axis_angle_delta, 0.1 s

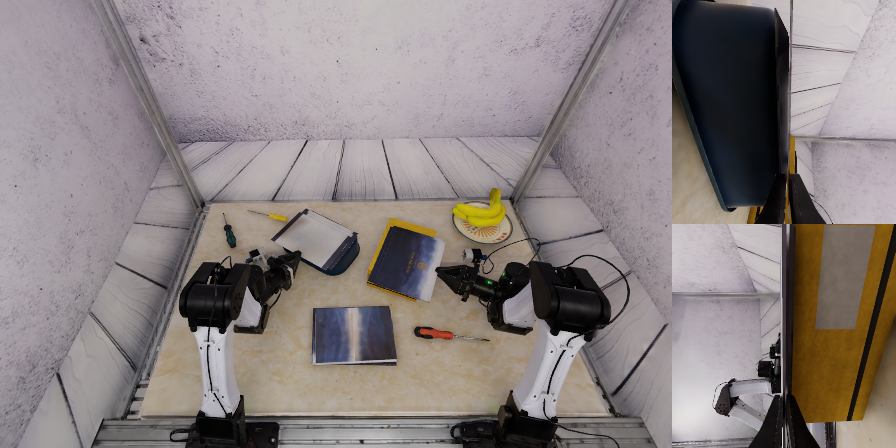R 384 -216 94, 47 88 -4, -2 -4 -100, 2. L 456 188 79, 83 -55 -8, 6 -4 100, 2. Camera -130 58 880, 66 1 -75, 0 -100 -2

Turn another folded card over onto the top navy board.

right position: 0.0 0.2 1.9; rotation: 0.89 0.23 -0.40 1.3; gripper: 0.0
left position: -0.1 0.0 1.7; rotation: -0.04 -1.00 0.00 1.0; gripper: 0.0
